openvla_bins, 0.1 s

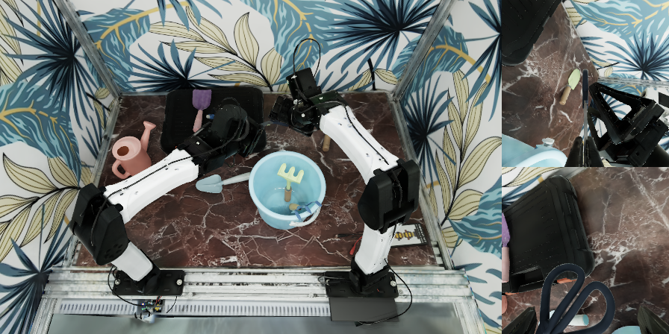R 107 -143 911, -23 -3 97, 90 38 23, 86. L 23 -110 845, 53 -36 77, 37 -72 -59, 4. Camera 940, -2 -50 -87

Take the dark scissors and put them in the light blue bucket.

128 128 128 128 128 128 236 127 127 128 128 128 127 0
